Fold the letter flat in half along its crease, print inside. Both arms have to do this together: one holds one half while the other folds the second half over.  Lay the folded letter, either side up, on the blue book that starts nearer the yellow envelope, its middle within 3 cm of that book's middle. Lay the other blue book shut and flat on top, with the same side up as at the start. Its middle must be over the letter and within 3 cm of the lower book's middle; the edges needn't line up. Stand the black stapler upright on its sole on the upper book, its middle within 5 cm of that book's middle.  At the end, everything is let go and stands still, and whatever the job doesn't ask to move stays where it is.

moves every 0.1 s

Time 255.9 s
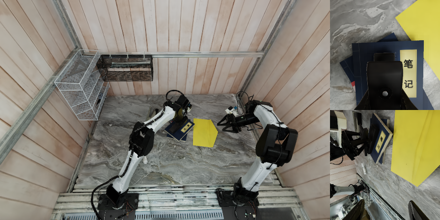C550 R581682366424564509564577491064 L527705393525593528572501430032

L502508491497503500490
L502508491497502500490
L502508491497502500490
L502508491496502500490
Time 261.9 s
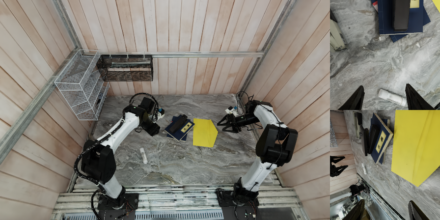C550 R581682366424564510563577491064 L483684364525594522571498429061

L495495502
L497496503
L496496503
L496496503
L496496503
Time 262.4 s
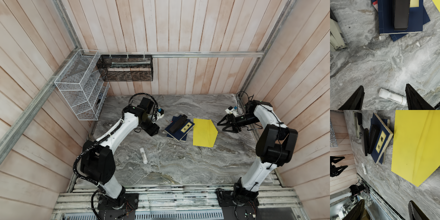C550 R581682366424564510563577491064 L483684364525594522570498429061

L497496503
L499496503
L501498503
L501499502
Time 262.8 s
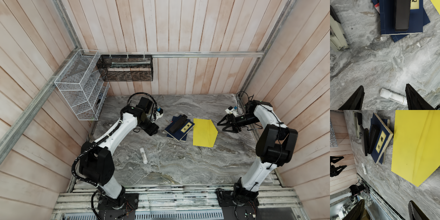C550 R581682366424564510563577491064 L482683365526593524570499429061

hold
hold
hold
hold
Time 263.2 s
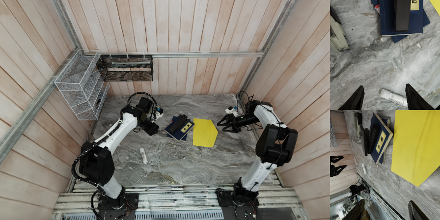C550 R581682366424564510563577491064 L482683365526593525570499429061

hold
hold
hold
hold
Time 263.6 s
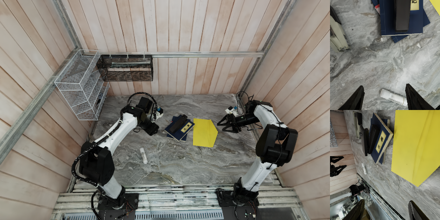C550 R581682366424564510563577491064 L482683365526593525570499429061

hold
hold
hold
hold
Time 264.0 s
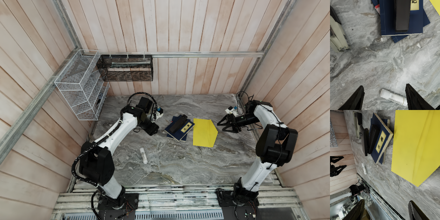C550 R581682366424564510563577491064 L482683365526593525570499429061

done
